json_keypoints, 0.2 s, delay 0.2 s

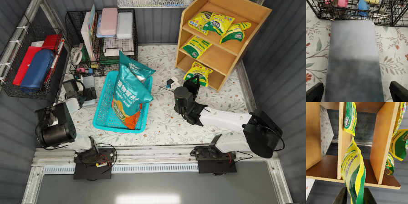R 297 -207 232, 87 -49 -7, 10 4 99, 21. L 354 390 51, 69 9 -72, 14 -99 1, 89. Camera -186 -5 936, 46 1 -89, -2 -100 -2
{"right": {"points": [193.2, -148.1, 239.9, 295.5, -207.8, 211.8, 299.4, -206.2, 252.2]}, "left": {"points": [271.0, 378.7, 137.1, 361.8, 335.5, 51.8, 346.3, 443.8, 50.7]}}

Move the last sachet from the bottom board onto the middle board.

{"right": {"points": [194.3, -146.6, 241.7, 298.6, -204.3, 224.8, 299.9, -204.4, 244.8]}, "left": {"points": [270.8, 378.5, 137.0, 361.8, 335.1, 51.8, 346.4, 443.8, 50.8]}}
